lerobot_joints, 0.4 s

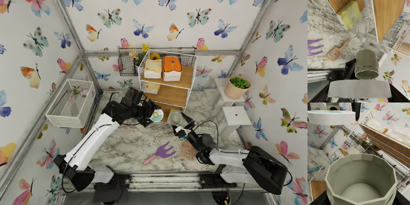R joints 44 74 15 74 7 -46, 270 -72 270, 77 58 26, 29 -68 67, 72. L joints -36 79 90 -58 22 -84, 258 55 333, 31 -67 -67, 51 -48 71, 77. Camera -120 62 896, 63 0 -77, -1 -100 -1
{"right_j1.pos": 44.3, "right_j2.pos": 73.5, "right_j3.pos": 14.5, "right_j4.pos": 73.7, "right_j5.pos": 7.1, "right_j6.pos": -45.8, "right_grip.pos": 80, "left_j1.pos": -35.9, "left_j2.pos": 78.5, "left_j3.pos": 89.9, "left_j4.pos": -58.1, "left_j5.pos": 22.3, "left_j6.pos": -84.0, "left_grip.pos": 86}

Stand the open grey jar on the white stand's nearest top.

{"right_j1.pos": 34.9, "right_j2.pos": 61.5, "right_j3.pos": 10.5, "right_j4.pos": 66.5, "right_j5.pos": 2.6, "right_j6.pos": -34.0, "right_grip.pos": 74, "left_j1.pos": -28.5, "left_j2.pos": 80.0, "left_j3.pos": 96.7, "left_j4.pos": -67.9, "left_j5.pos": 15.7, "left_j6.pos": -76.6, "left_grip.pos": 78}
